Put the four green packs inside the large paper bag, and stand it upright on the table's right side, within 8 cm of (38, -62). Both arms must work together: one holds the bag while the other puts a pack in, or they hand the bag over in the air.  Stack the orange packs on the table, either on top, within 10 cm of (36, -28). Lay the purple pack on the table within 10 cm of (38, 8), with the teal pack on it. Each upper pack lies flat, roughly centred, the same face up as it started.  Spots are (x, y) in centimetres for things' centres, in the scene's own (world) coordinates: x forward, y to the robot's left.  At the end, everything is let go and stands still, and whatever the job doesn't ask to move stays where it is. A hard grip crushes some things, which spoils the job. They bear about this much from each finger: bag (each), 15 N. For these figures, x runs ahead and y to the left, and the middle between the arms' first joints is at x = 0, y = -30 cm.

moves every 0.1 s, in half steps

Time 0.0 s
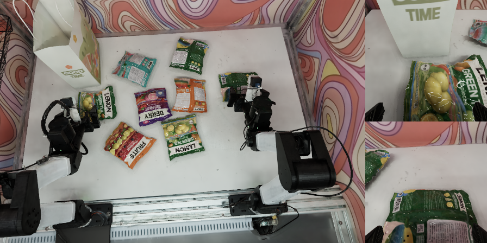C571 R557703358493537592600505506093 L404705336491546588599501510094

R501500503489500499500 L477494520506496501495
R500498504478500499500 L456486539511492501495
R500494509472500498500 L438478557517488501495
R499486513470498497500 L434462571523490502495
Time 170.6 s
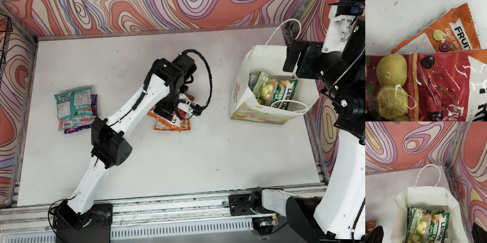C571 R571611336507558581600500491093 L489705337499600499455499411093

L500410500515500487500
L501382498521500483500
L485366493520496481500
L472366485517490482500
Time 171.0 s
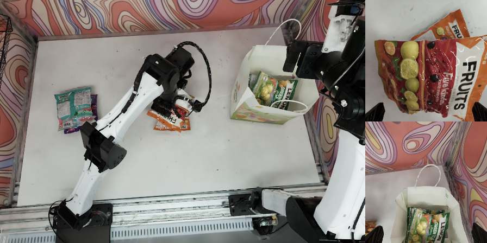C571 R571611336507558581600500491093 L489690337506600507455509411093

L451394473507482485500
L436422468500476491500
L432446471494472495500
L452464480495478496500
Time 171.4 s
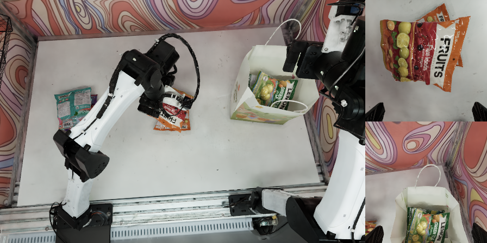C571 R571611336507558581600500491093 L480678332509599508464511407093

L463468481498480495500
L466472478498484495500
L465468480499484493500
L468464488503484493500
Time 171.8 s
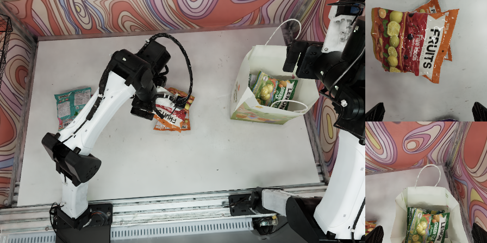C571 R571611336507558581600500491093 L476677330509599505469508405093

L474468490503486495500
L480472491503488495500
L483478490502488496500
L479478488500488496500
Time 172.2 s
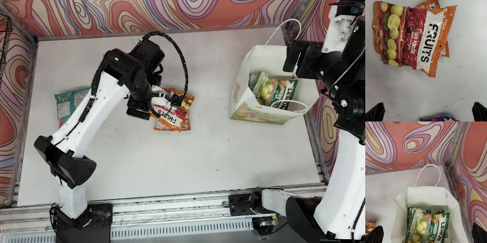C571 R571611336507558581600500491093 L473674329510599506474508404093

L477476487502488496500
L478476490502490496500
L485478491502492496500
L490482493502494496500
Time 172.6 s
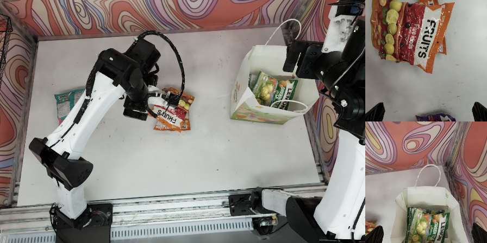C571 R571611336507558581600500491093 L471673328510599505476507403093

L492486494502494496500
L493484497503494497500
L493484497503494497500
L493484497503494497500
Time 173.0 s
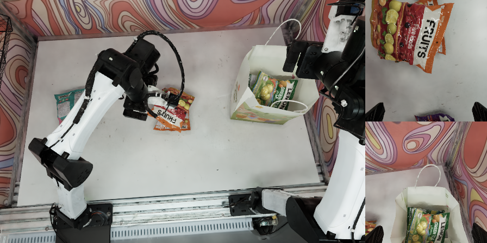C571 R571611336507558581600500491093 L471673327511599505477507403093

L493486497503496497500
L496492498
hold
L503502503
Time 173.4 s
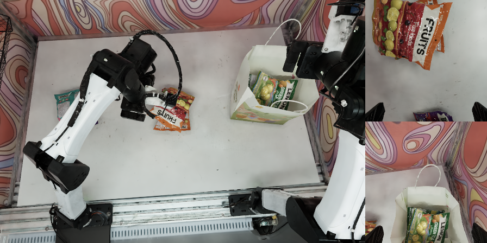C571 R571611336507558581600500491093 L469671326511599506479509403093

L504504506
L505502504
L503502503
L503504503
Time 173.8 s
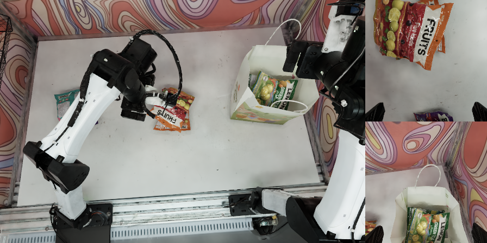C571 R571611336507558581600500491093 L470671327512599507479509403093

L501504503
hold
hold
hold
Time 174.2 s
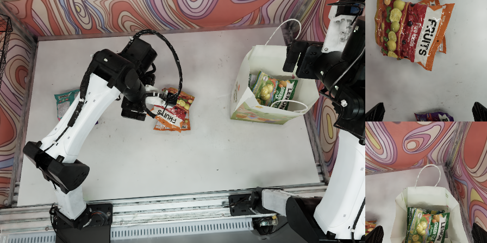C571 R571611336507558581600500491093 L470671327512599507479510403093

hold
hold
hold
hold
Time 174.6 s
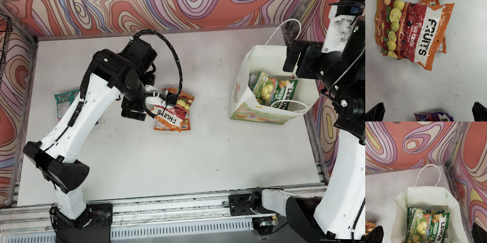C571 R571611336507558581600500491093 L470671327512599507479510403093

hold
hold
hold
hold
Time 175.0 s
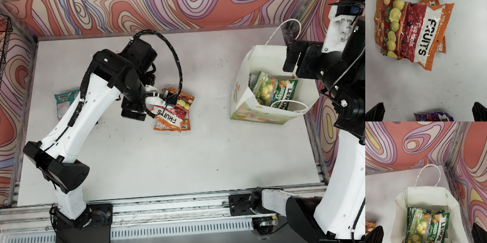C571 R571611336507558581600500491093 L470671327512599507479509403093

hold
hold
